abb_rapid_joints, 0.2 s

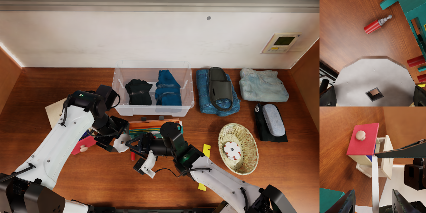R joints 39 83 40 16 -39 -101, 234 85 182, 13 93 -35, 19 33 93, 34. L joints -16 95 85 -84 19 -76, 255 125 179, -17 -30 -94, 88 -48 -1, 73. Camera 60 -15 820, 47 -1 -88, 0 -100 1
T_ROB_R: MoveAbsJ [39.1,83.5,40.0,16.0,-39.3,-100.6], vmax, fine, tool0;
T_ROB_R: g_MoveTo 34.1;
T_ROB_L: MoveAbsJ [-15.6,94.7,84.7,-84.2,19.1,-75.8], vmax, fine, tool0;
T_ROB_L: g_MoveTo 73.3;

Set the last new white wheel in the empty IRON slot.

T_ROB_R: g_MoveTo 0.0;
T_ROB_L: g_MoveTo 63.0;
